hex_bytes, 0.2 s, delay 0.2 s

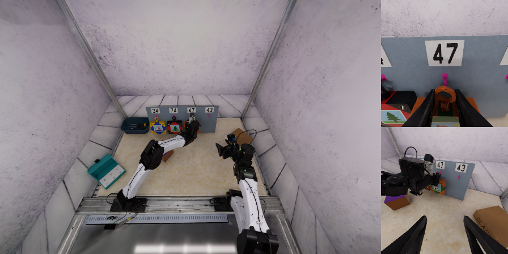R 191 640 429, -41 27 87, 90 1 43, 64. L 6 704 694, -3 15 99, 100 1 3, 33. Camera 893, 0 75 66, 100 0 0

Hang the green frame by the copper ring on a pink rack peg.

80080080080080080041380A8048358008167E8FFF
